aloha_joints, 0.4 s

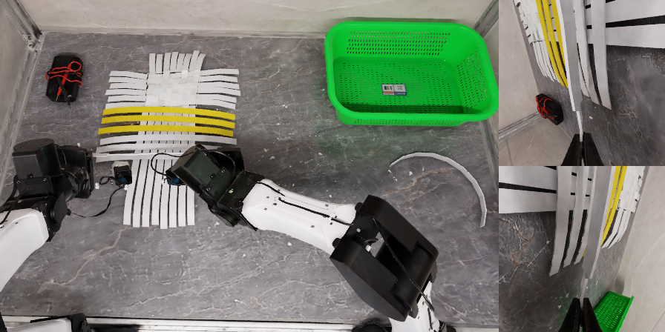R joints 54 118 79 -17 38 -51, 368 36 77, 76 0 -65, 65 7 75, 1. L joints 8 82 33 6 8 100, 369 332 78, 74 -3 -67, -67 7 -74, 1. Camera 4 -2 859, 40 -1 -92, 0 -100 1
[0.139, 1.431, 0.576, 0.101, 0.135, 1.742, 0.01, 0.950, 2.066, 1.383, -0.294, 0.658, -0.897, 0.01]

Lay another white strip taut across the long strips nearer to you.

[0.172, 1.453, 0.527, 0.236, 0.079, 1.610, 0.00, 0.933, 2.065, 1.320, -0.313, 0.733, -0.749, 0.00]
